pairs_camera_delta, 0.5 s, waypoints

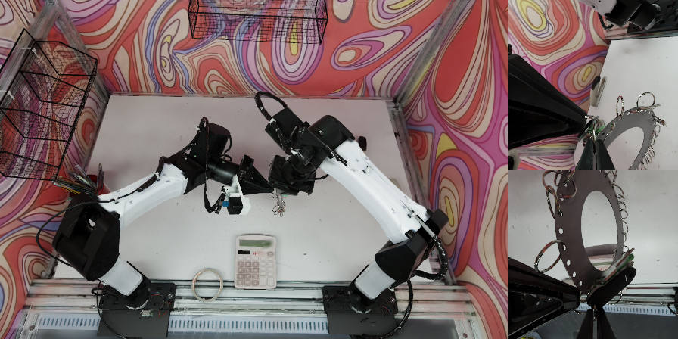R 66 50 766, -25 46 85, 94 34 9, 2. L 36 47 786, 93 36 13, -36 70 62, 1. Camera 932, 1 -50 -87

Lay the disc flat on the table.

R: position x=-1 y=-1 z=+2 rotation rx=+0.3 ry=-0.2 rz=+0.4 grip=-2 | L: position x=+1 y=-7 z=-6 rotation rx=+2.0 ry=+1.7 rz=-0.6 grip=-1
